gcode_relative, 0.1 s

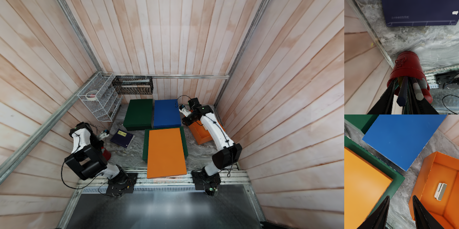R 337 -161 244, 35 29 -89, 63 -77 0, 48. L 186 496 127, -3 15 -99, -40 -91 -13, 26. Camera -118 -50 874, 64 -1 -77, -1 -100 0

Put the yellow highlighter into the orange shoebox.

T1 G91 G1 X0.0 Y0.0 Z0.0 A0.0 B0.0 C0.0 S48.4
T2 G91 G1 X0.0 Y0.0 Z0.0 A0.0 B0.0 C0.0 S25.5
